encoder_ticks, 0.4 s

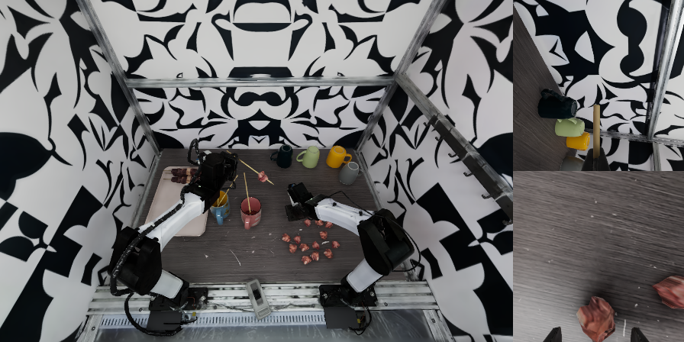R joints 30 94 54 -27 7 14, 320 -142 45, 39 10 -92, 26 -97 1, 52. L joints -26 86 64 9 -7 -86, 445 107 280, 91 -33 -25, 20 -18 96, 3. Camera -128 41 909, 62 -2 -78, -2 -100 1
2389,3120,2659,1740,2122,2204,52,1753,3029,2773,2151,1967,1070,3

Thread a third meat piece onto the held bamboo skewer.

2389,3144,2633,1794,2124,2204,42,1753,3029,2773,2151,1967,1070,0
